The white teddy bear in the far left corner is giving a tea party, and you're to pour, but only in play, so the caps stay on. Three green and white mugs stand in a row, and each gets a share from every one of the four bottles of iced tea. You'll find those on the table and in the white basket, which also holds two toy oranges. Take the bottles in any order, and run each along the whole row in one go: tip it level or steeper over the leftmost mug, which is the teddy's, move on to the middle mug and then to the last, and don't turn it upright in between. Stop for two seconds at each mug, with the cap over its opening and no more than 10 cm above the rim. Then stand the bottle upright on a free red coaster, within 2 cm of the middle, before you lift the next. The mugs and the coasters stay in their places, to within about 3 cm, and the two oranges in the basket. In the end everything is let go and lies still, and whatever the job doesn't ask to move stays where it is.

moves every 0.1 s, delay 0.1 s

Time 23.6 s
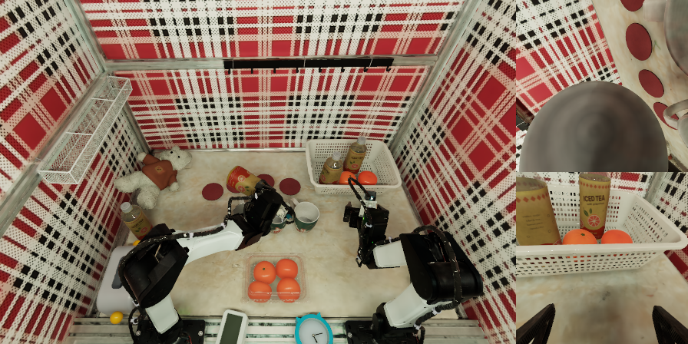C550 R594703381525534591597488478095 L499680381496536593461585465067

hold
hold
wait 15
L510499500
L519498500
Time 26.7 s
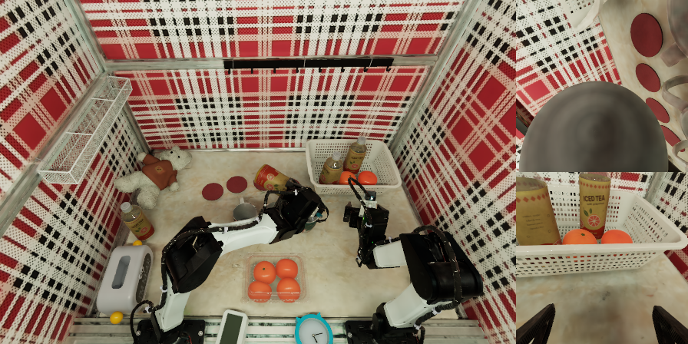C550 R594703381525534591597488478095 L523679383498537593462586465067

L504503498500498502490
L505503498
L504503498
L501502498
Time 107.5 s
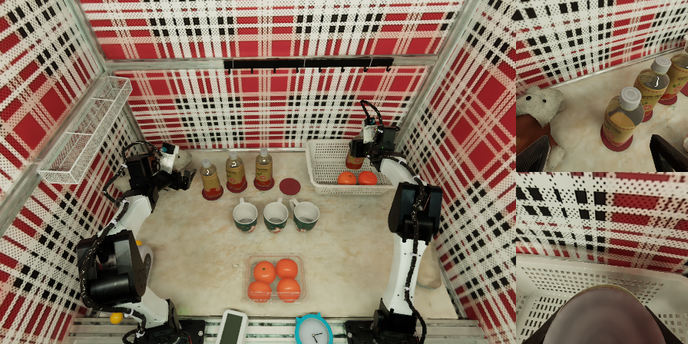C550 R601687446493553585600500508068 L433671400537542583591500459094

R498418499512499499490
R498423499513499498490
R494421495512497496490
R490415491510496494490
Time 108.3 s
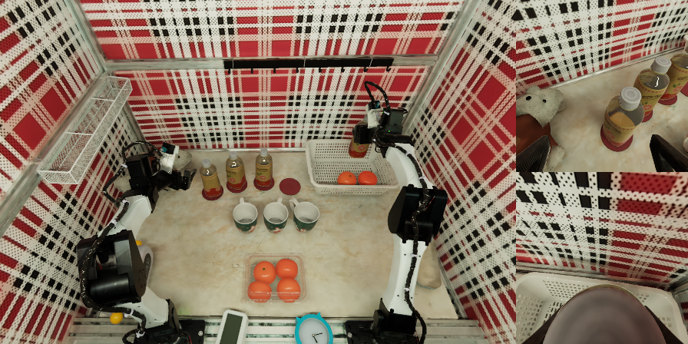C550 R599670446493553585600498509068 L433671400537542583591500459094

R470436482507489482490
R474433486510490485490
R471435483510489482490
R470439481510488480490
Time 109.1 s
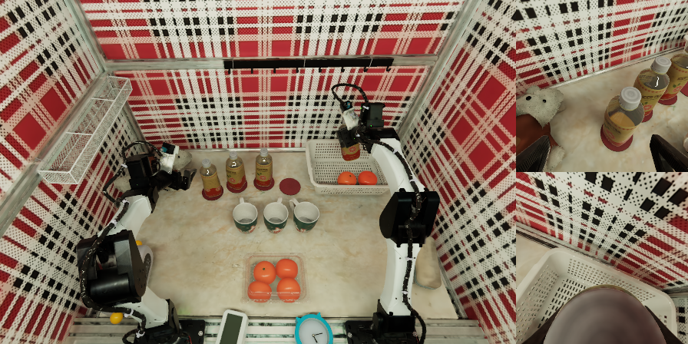C550 R578665437493562578589468533068 L433671400537542583591500459094

R467464474505486474490
R469469474505486475490
R470471474505486475490
R470470474505486476490
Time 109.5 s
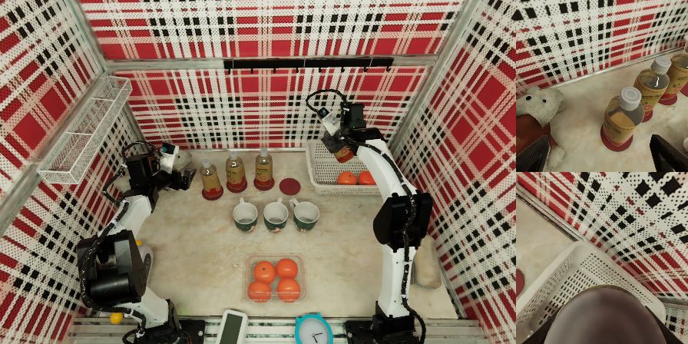C550 R564667431496567574573451548068 L433671400537542583591500459094

R470468475506486476490
R470468475507486477490
R471469474506487477490
R472470475506487478490
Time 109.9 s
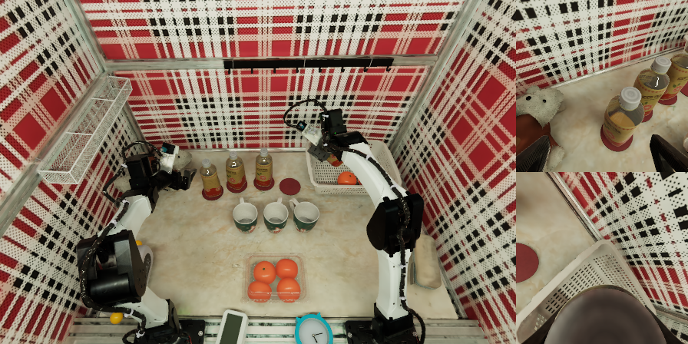C550 R552669424500570571552439560069 L433671400537542583591500459094

R473471476506487478490
R474473475506487478490
R475475475506487478490
R475477475506487478490
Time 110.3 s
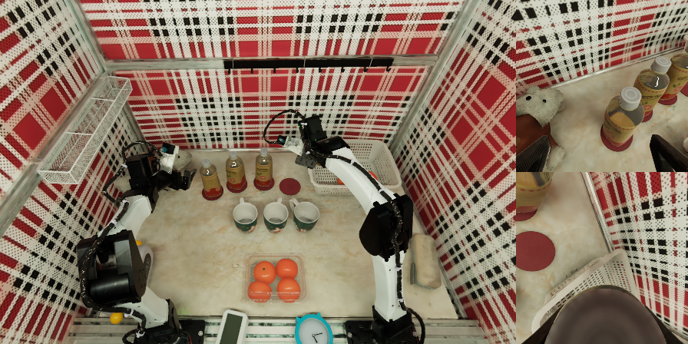C550 R539672417504571570528432568069 L433671400537542583591500459094

R476476476506487479490
R476477476506487479490
R477479477506487479490
R477486477505487479490
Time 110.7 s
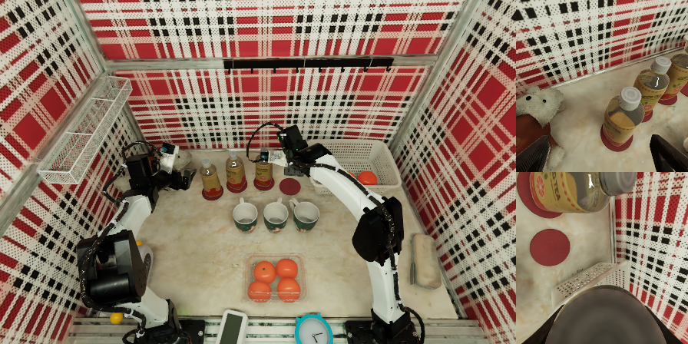C550 R529673410506571570507429570069 L433671400537542583591500459094

R478491477503487479490
R479495478503488479490
R478499479502488479490
R478504480502487478490
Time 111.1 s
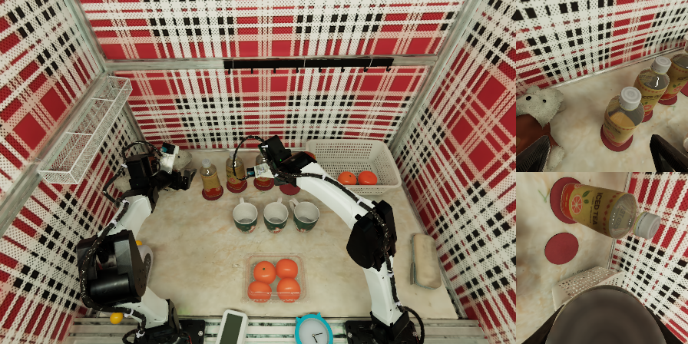C550 R517674401508569572481430569069 L433671400537542583591500459094

R477509480501487477490
R477509480501487477490
R479507481502487478490
R487499488503491483490
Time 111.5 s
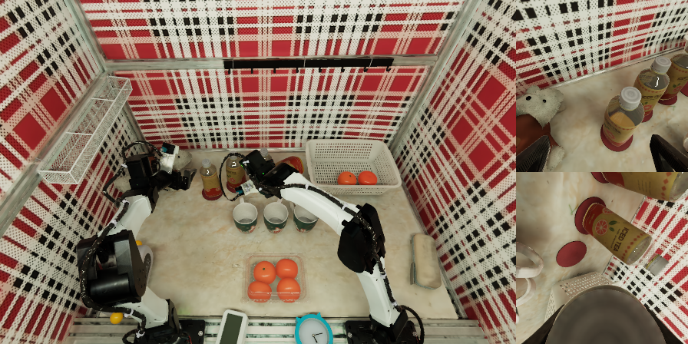C550 R508681395510569571460437567069 L433671400537542583591500459094

R491493491504492486490
R494490493505494487490
R494490494505494488490
R493491494504495489490
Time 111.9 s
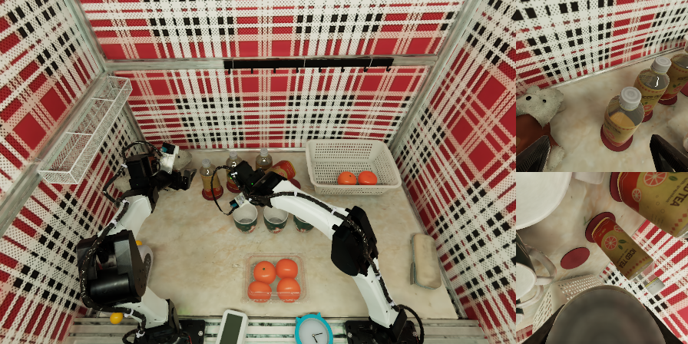C550 R503684390512568572446444562069 L433671400537542583591500459094

R495489496504496491490
R497487498504496492490
R499485499505497493490
R499485499505497493490
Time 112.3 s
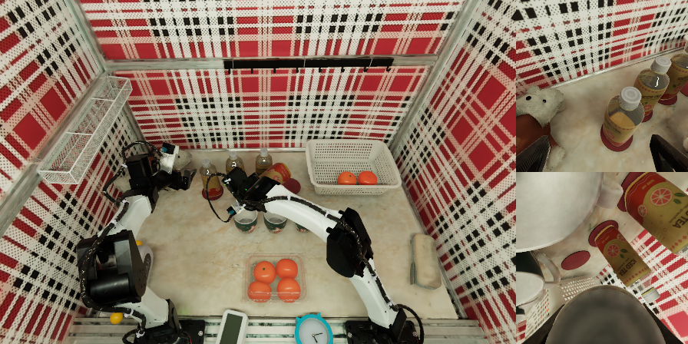C550 R500686388513568572439448560069 L433671400537542583591500459094

R497486498505497493490
R496487498505497493490
R498486498504497494490
R501485500504498495490
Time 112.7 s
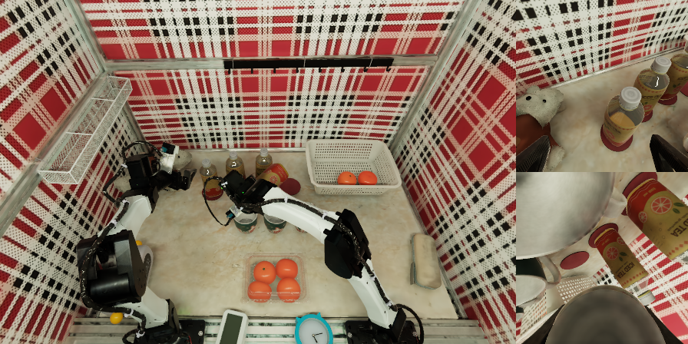C550 R498688386513567573435450558069 L433671400537542583591500459094

R503483502505499496490
R504483503505500497490
R504483503505500497490
R503483503505500498490
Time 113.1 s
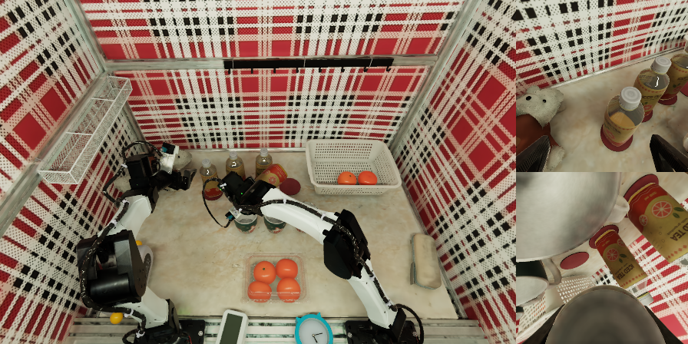C550 R498687386514567573434451557069 L433671400537542583591500459094

R503483503505500498490
R503484503504500498490
R501485502503500500490
R501488501
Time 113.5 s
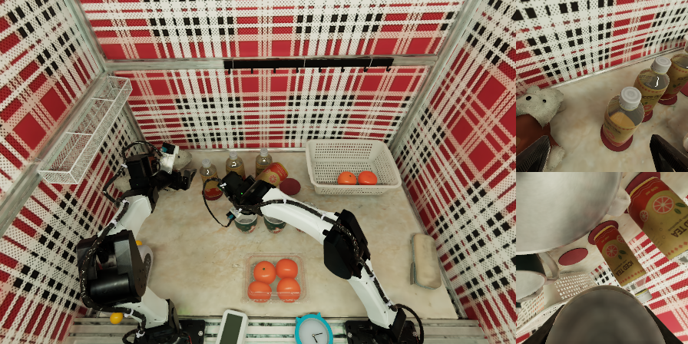C550 R498686386515565574433452556069 L433671400537542583591500459094

R501492500
R501495499
R501495499
R501495499
R501495499
R501495499
R500495499
R500496499
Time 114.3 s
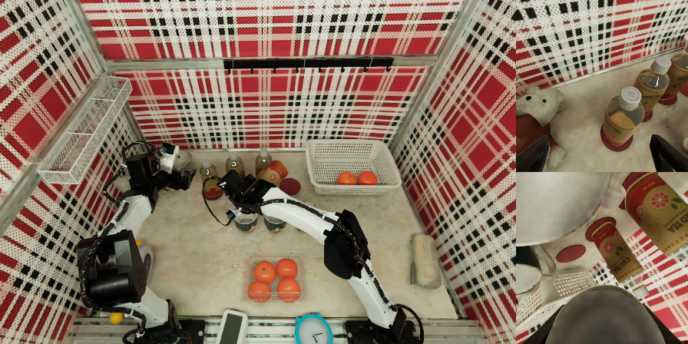C550 R498684387515564575433451556069 L433671400537542583591500459094

R500497499
hold
hold
R499502500
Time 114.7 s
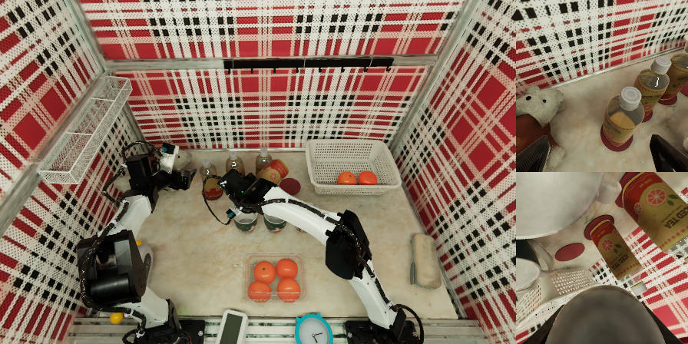C550 R498683387515564575433450555069 L433671400537542583591500459094

R499503500
R499502500
R500502500
R500502500
R499502500
R499502500
R499502500
R499502500
R500502500
R500502500
R500502500
hold
R500502500
R499502500
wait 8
R509500500
R518499500
R530498500
R537490501
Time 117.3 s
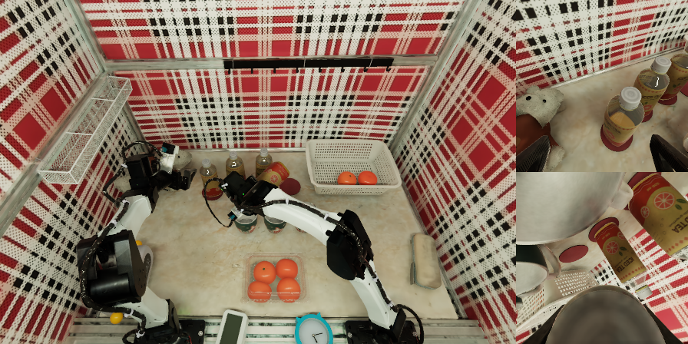C550 R501687384516566574432454556069 L433671400537542583591500459094

R542483506504500502490
R543482508505500502490
R539487508504499502490
R535493506503498502490
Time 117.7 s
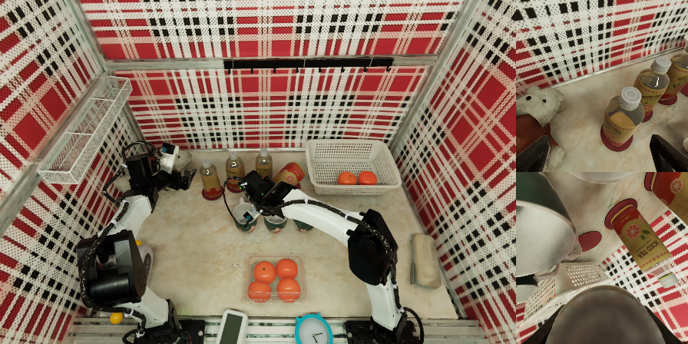C550 R516684384517565574433453557069 L433671400537542583591500459094

R527496505502498502490
R521497505503498501490
R511495505503498502490
R505494504503498501490
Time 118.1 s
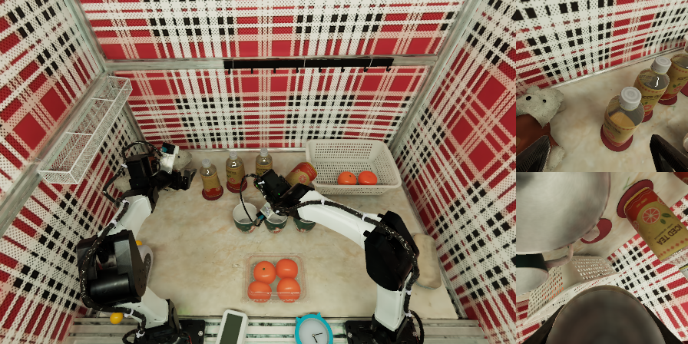C550 R524685385517565574433452557069 L433671400537542583591500459094

R502493504502498501490
R502493504
R503494503
R503493503
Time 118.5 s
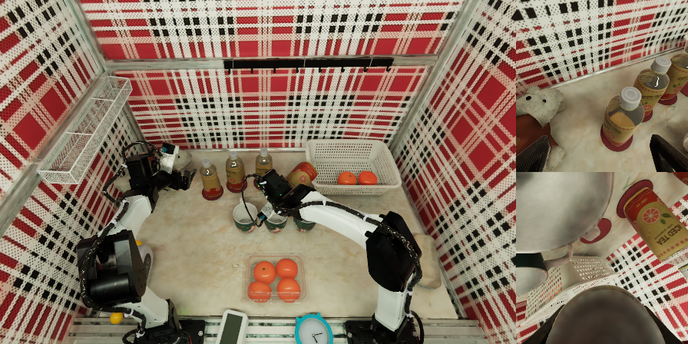C550 R524685385516565574432452556069 L433671400537542583591500459094

R503494503
R502496502
hold
R500502500
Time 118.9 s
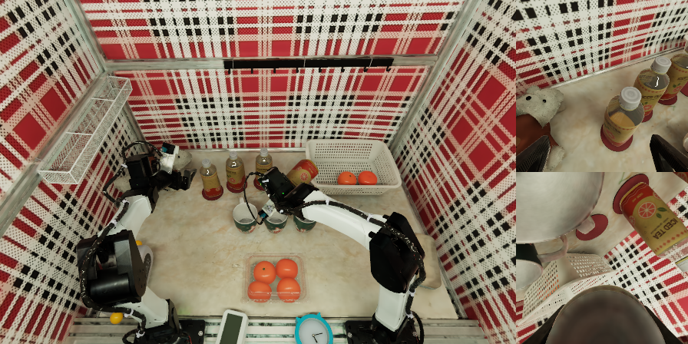C550 R524683386515564576432451555069 L433671400537542583591500459094

R500502500
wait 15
R509500500
R518499500
R531498500
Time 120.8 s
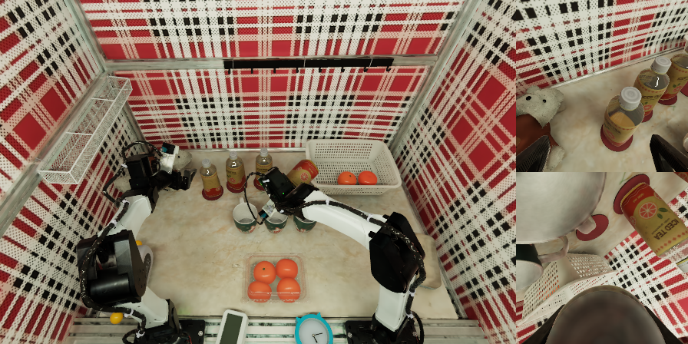C550 R525684386515564575432451555068 L433671400537542583591500459094

R538493500
R538490501
R532491502503498501490
R521494501502497501490
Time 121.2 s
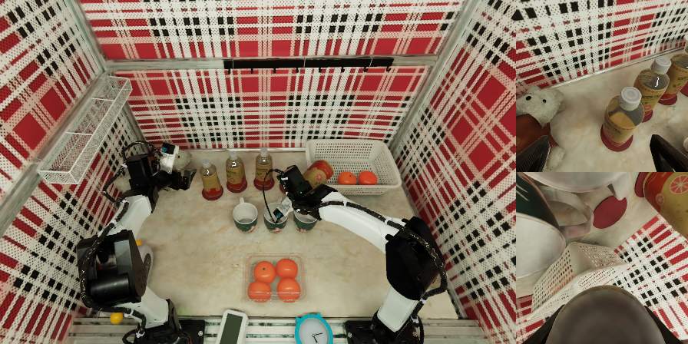C550 R539683386517565574434452557068 L433671400537542583591500459094

R515498501501497501490
R512499501501496501490
R512499500501497501490
R511498500502497500490
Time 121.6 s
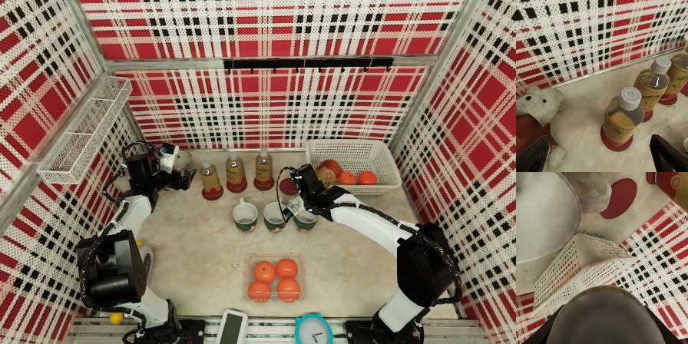C550 R547684386517565574434452557068 L433671400537542583591500459094

R506497501502498501490
R505497501502498501490
R505497501
R506498500
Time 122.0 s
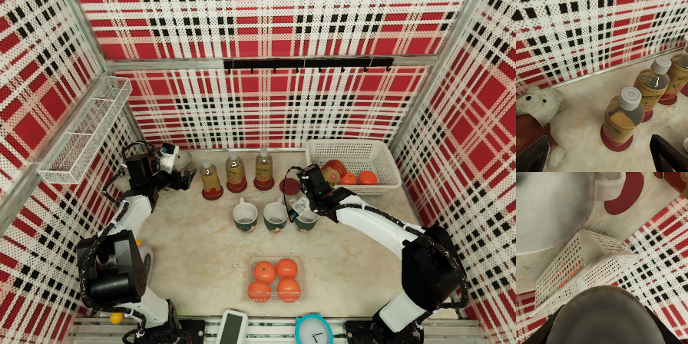C550 R550684386517565574433452557068 L433671400537542583591500459094

R507497500
R504497500
R501497500
R498497500
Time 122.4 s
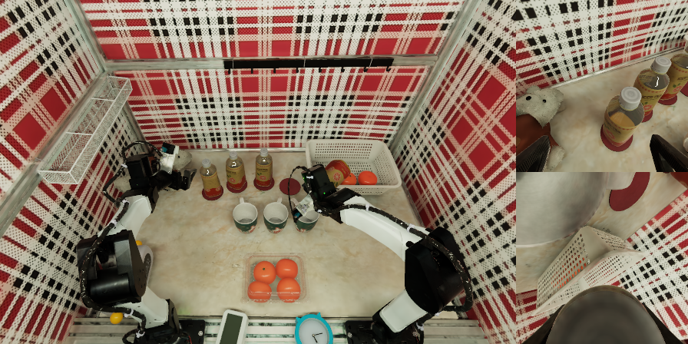C550 R552684386517565575433452557068 L433671400537542583591500459094

R498497500
R498497500
R498497500
R499497500
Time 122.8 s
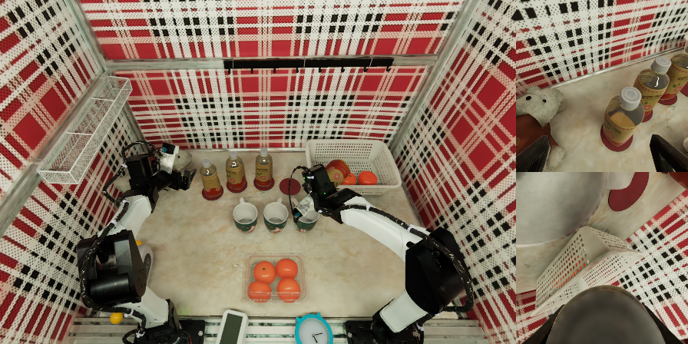C550 R552683386516564575433451556068 L433671400537542583591500459094

R499498500
hold
hold
hold
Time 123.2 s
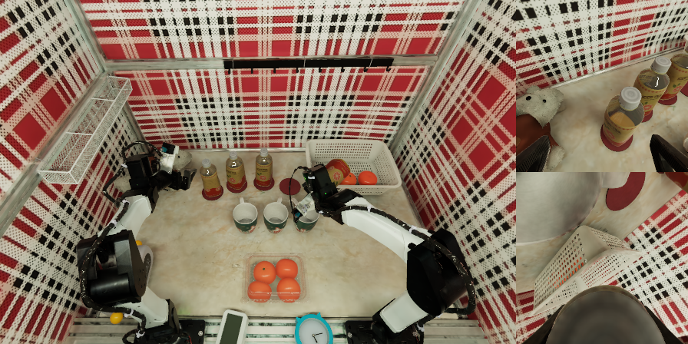C550 R552683386515564576433450555068 L433671400537542583591500459094

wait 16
R492495502499500505490
R485490504498500511490
R475481507497500518490
R468474510496501524490
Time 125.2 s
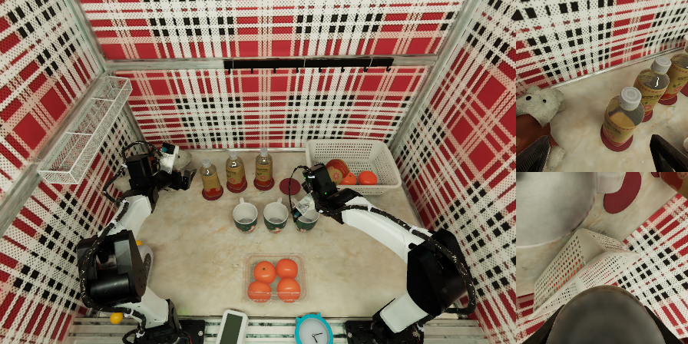C550 R549680387510565575436446555068 L433671400537542583591500459094

R464475510494501527490
R463484507491501528490
R464492503488501527490
R465494502487501527490
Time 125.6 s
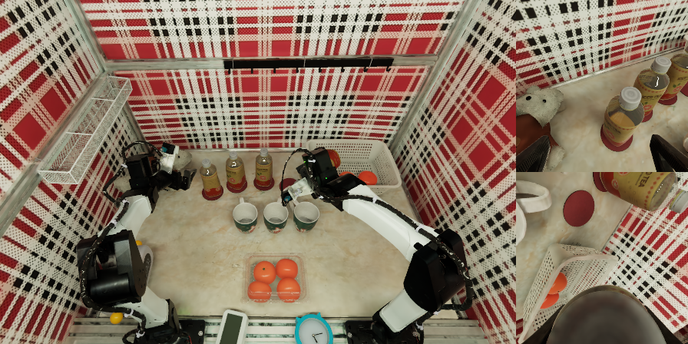C550 R539669390492566575453432556068 L433671400537542583591500459094

R466493503486501528490
R466492505486501528490
R468494506485502528490
R469496507485502528490
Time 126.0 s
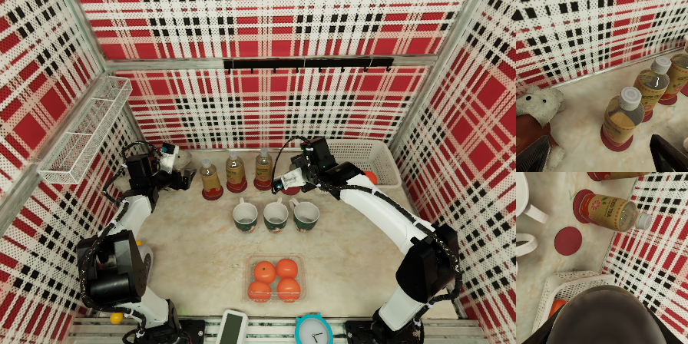C550 R530664392476568569472427562068 L433671400537542583591500459094

R471500507484502528490
R472502507483502528490
R474504509482502528490
R475504510482502528490
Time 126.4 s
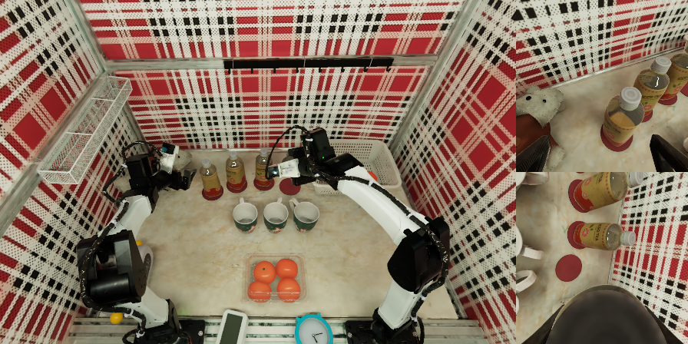C550 R523663395461568562492431572068 L433671400537542583591500459094

R477506510481502528490
R479507511481502528490
R482507513481502528490
R484507516481502528490
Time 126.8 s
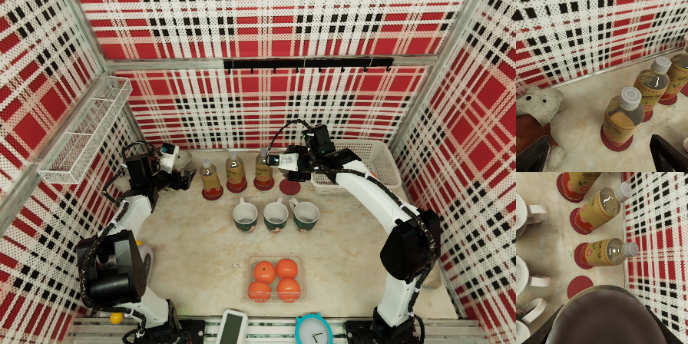C550 R520666397450568553508442581068 L433671400537542583591500459094

R488507519481503528490
R491508521482503527490
R495510523482503527490
R499513525481503527490
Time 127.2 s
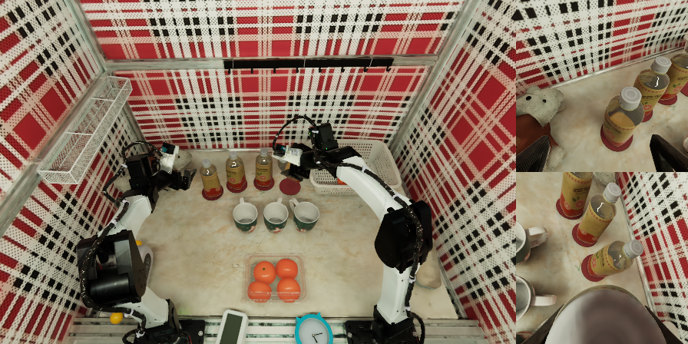C550 R521671403438564545527463589068 L433671400537542583591500459094

R502515528482503526490
R504517530483503525490
R503519529485503523490
R502521528487503521490
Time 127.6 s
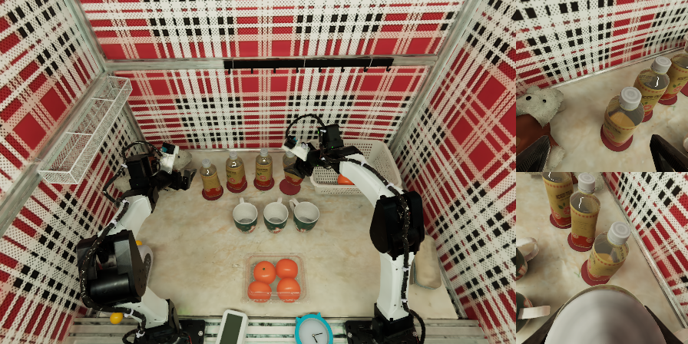C550 R526679413430558541540484590068 L433671400537542583591500459094

R500523523490502517490
R498523519493501514490
R496515512495499511490
R494513508497498509490
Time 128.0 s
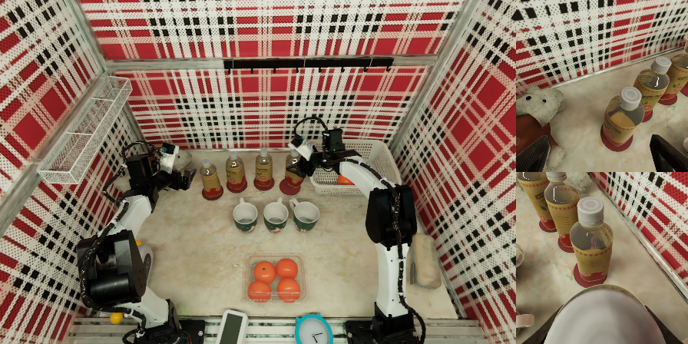C550 R529687419428555541546494589068 L433671400537542583591500459094

R494515504497498508490
R494514502497497507490
R495515500496497506490
R495514498495497505490
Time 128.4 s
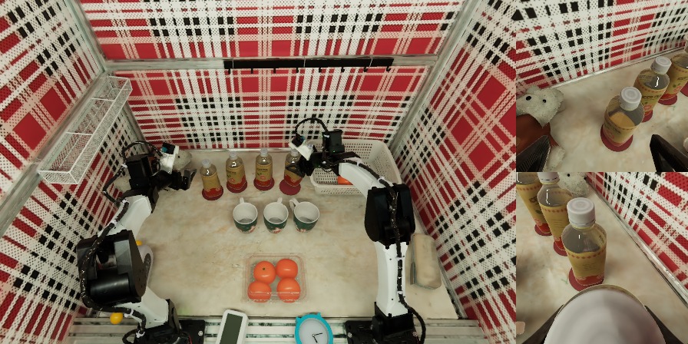C550 R528688421426552543547494588068 L433671400537542583591500459094

R496513498495497505490
R496513497495497505490
R496513497495497505490
R496512497495497504490
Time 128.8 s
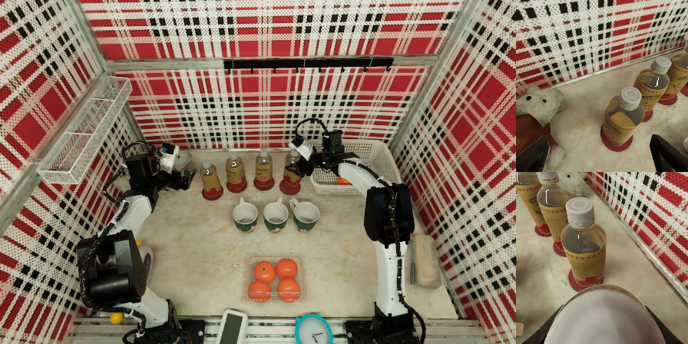C550 R528689421425551542547495588068 L433671400537542583591500459094

R497514497496498503490
R498512498
R499508499
R499507500
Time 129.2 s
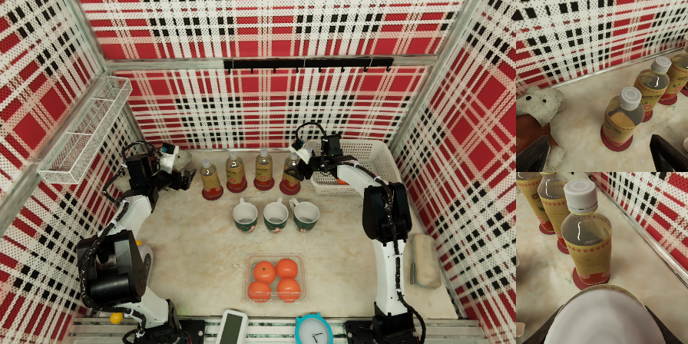C550 R527694420423551539545500589068 L433671400537542583591500459094

R500506501
R500507501
R500506501
R500507501
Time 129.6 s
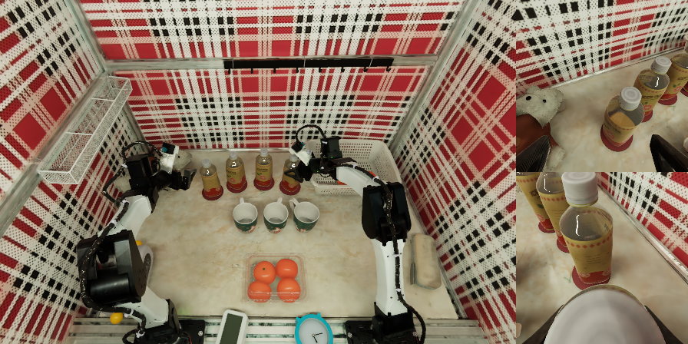C550 R527696420423551539545500589068 L433671400537542583591500459094

R500508500
R500506500
R500505500
R500505500
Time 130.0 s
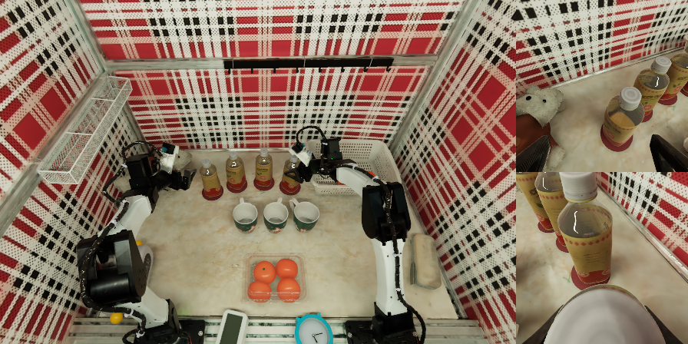C550 R527697420423550539545500589068 L433671400537542583591500459094

R499506500
R499505500
R499506500
R500505500
R500505500
R500505500
R500505500
R500505500
R501505500
R501505500
R501505500
R501504500500500499527
R501504500500500499527
R501504500500500499523
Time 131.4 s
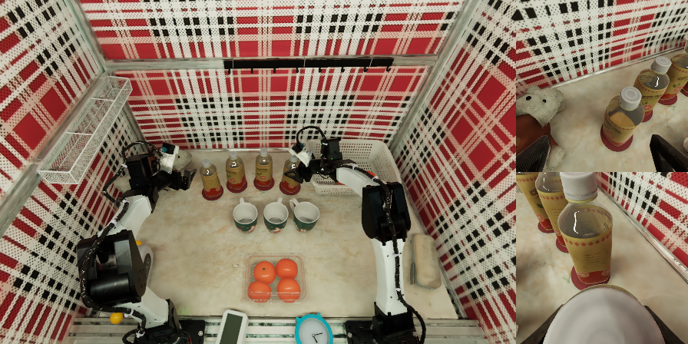C550 R527697421422549540545499589093 L433671400537542583591500459094

R501502498
R501499498
R501498499
R509486495
R516475491
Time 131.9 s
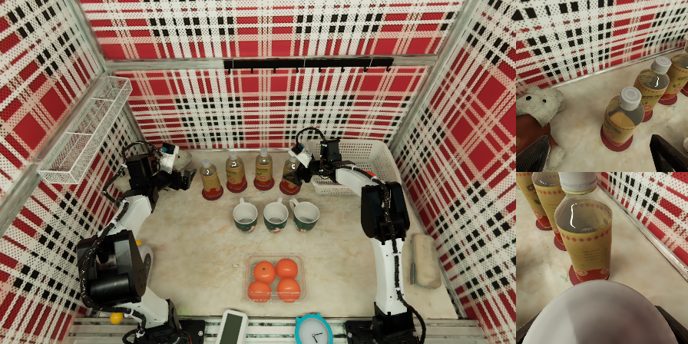C550 R527699420423550539545499589093 L433671400537542583591500459094

R526458486
R534440482
R536430480
R532429477
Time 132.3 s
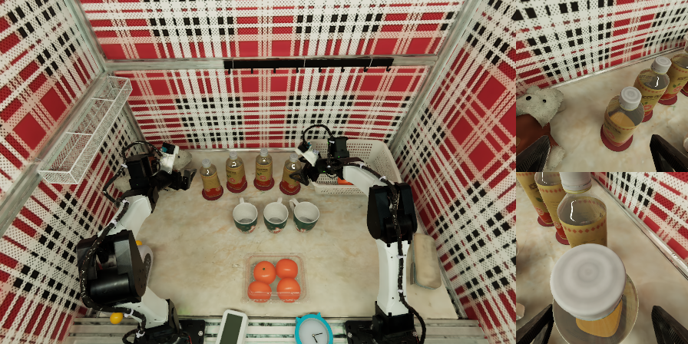C550 R537690418425552541547500588093 L433671400537542583591500459094

R522442478501497502500
R515452480500497502500
R506464484500497502500
R502470487501497502500
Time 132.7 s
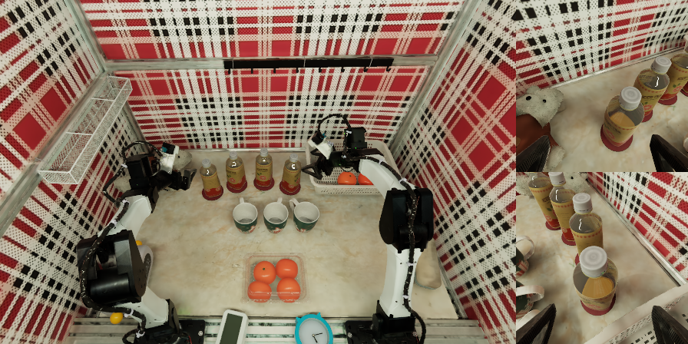C550 R544681414425553540547501588093 L433671400537542583591500459094

R499472491502497503500
R499470494504497503500
R499469495504498503500
R499469496505498503500
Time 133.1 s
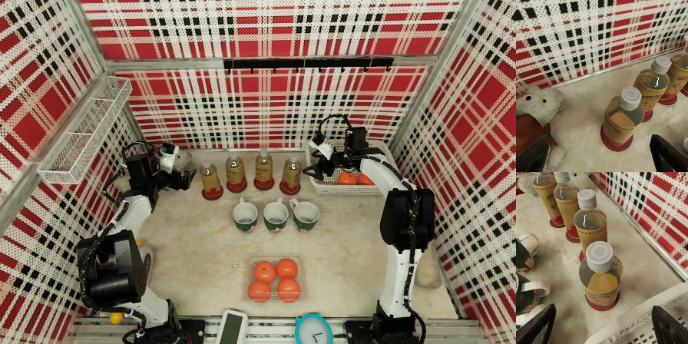C550 R544681413425554538546502589093 L433671400537542583591500459094

R500472496504499503500
R500480497503499502500
R500491499
hold
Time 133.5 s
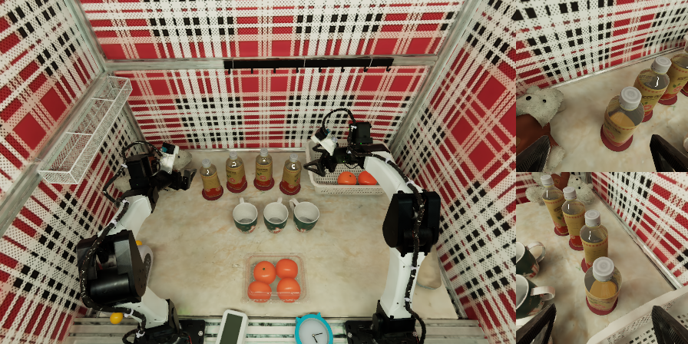C550 R544672412423550540545498589093 L433671400537542583591500459094

R500507500
R500507500
R500506501
R500506501
R500506501
R500506501
R500506501
R500506501
R500505501
R500505501
R500505501
R500505501
R500505501
R500505501
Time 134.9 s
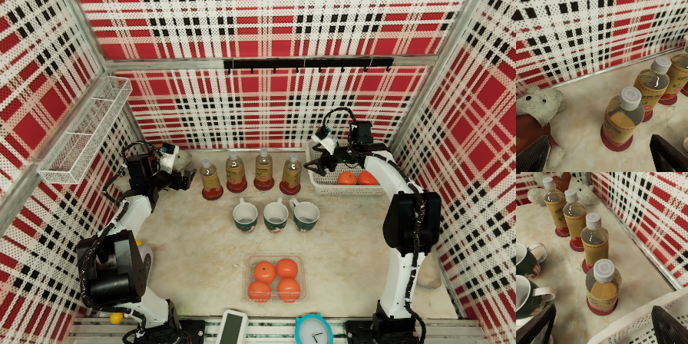C550 R544673412423550539545499589093 L433671400537542583591500459094

R500503500
hold
hold
hold
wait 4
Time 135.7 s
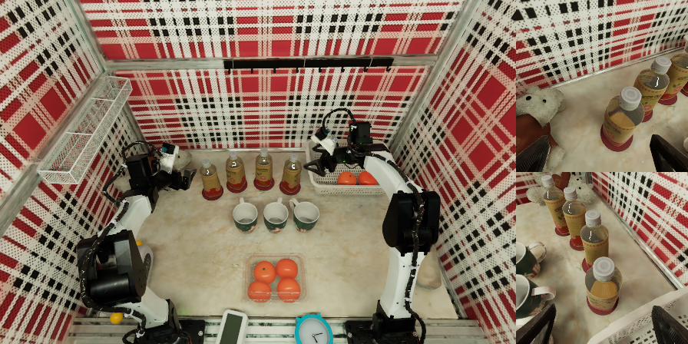C550 R544674412423551539545500589093 L433671400537542583591500459094

hold
hold
hold
hold
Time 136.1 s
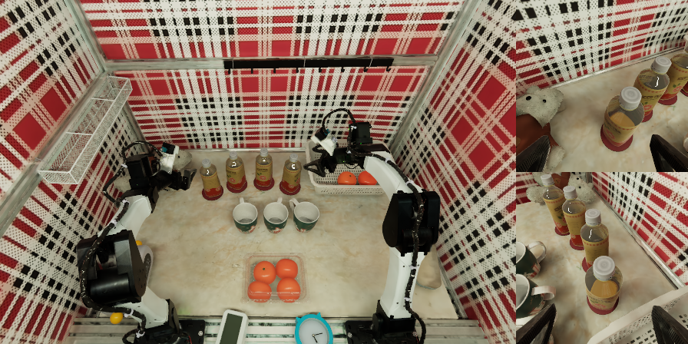C550 R544674412423551539545500589093 L433671400537542583591500459094

hold
hold
hold
hold
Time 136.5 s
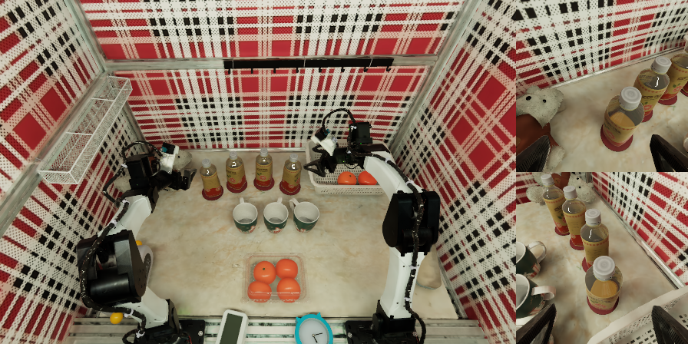C550 R544674412423551539545500589093 L433671400537542583591500459094

done
